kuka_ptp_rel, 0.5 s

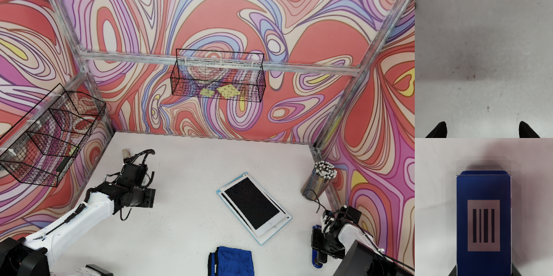R joints -32 81 37 -35 -3 -17, 206 -429 18, 17 -5 -98, -28 -96 0, 35. L joints -16 73 48 -37 -8 -13, 296 244 112, 46 0 -89, -1 -100 0, 63. Camera -86 -20 856, 70 4 -71, 8 -100 2

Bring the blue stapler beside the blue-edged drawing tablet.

R: PTP_REL {A1 2.03, A2 -5.67, A3 7.33, A4 -13.29, A5 0.54, A6 2.04}
R: GRIP(19.7)
L: PTP_REL {A1 0.00, A2 0.00, A3 0.00, A4 -0.10, A5 0.00, A6 0.00}
L: GRIP(62.5)
